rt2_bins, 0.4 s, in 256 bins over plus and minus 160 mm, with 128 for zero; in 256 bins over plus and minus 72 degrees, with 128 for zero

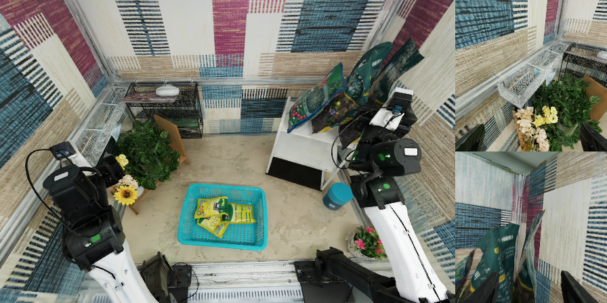R 298 -362 592, 77 -50 40, -58 -81 9, 64. L 210 428 475, 83 52 -21, 53 -85 0, 94. Camera -98 60 895, 63 -1 -78, -3 -100 -1

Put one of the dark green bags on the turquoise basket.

0 148 118 131 128 128 128 81 128 128 128 128 128 128 0
